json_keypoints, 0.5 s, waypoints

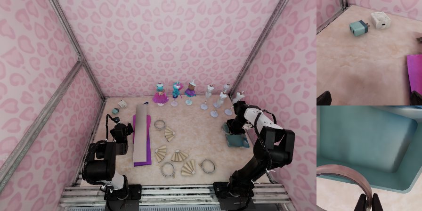R 304 -379 86, -1 -6 -100, -99 -11 2, 6. L 385 358 74, 84 26 -47, 34 -94 8, 93. Camera -105 90 878, 64 1 -77, -2 -100 -2
{"right": {"points": [305.3, -372.4, 206.2, 316.9, -377.7, 86.2, 290.8, -380.4, 86.6]}, "left": {"points": [283.9, 326.3, 129.7, 404.3, 305.0, 78.2, 366.2, 411.2, 69.5]}}

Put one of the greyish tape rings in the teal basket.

{"right": {"points": [313.5, -422.4, 194.6, 320.2, -430.1, 74.6, 300.4, -427.5, 75.0]}, "left": {"points": [284.1, 326.4, 129.8, 404.5, 305.0, 78.4, 366.4, 411.3, 69.8]}}
